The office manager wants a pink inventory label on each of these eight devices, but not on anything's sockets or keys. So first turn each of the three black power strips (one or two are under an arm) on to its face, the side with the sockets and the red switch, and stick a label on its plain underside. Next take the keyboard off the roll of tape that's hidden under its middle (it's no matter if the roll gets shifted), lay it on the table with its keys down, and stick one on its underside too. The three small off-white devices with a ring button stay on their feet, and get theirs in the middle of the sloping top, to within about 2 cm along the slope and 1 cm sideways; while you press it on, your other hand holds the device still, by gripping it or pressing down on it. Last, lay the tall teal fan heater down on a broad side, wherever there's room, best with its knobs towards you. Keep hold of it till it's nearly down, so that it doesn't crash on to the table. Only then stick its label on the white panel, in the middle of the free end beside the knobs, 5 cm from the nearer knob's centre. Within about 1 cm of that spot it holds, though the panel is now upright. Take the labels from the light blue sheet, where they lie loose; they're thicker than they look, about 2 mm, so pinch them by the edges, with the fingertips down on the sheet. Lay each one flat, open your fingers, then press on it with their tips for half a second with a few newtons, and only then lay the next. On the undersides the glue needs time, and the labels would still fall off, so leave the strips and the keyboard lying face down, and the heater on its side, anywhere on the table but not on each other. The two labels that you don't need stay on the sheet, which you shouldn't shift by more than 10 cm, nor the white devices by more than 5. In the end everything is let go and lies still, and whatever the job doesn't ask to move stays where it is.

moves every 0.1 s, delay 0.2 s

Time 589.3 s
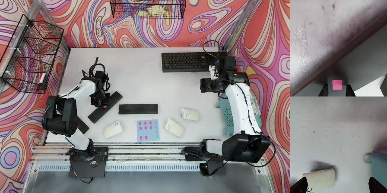C563 R583687356500591541600500499080 L440729352499600499600501507022

L500495501
L500497501
hold
hold
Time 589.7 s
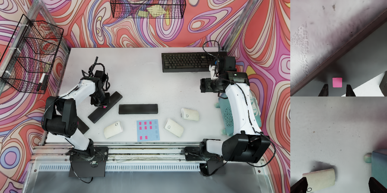C563 R583687356500591541600500499080 L440728352499600499600501507022

hold
L500500500500500500479
L500501500500500500479
L500502500500500500494
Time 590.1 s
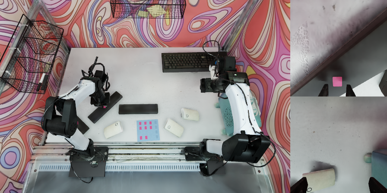C563 R583687356500591541600500499080 L440728352500600499600501507014

hold
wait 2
L500509500
L500514499
L499518498
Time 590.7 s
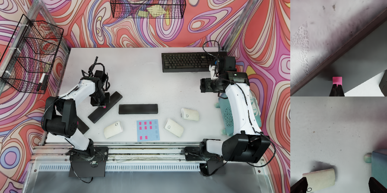C563 R583687356500591541600500499080 L440728352500600499600501507000

L499518496
L499516497
L499515497
L499516496
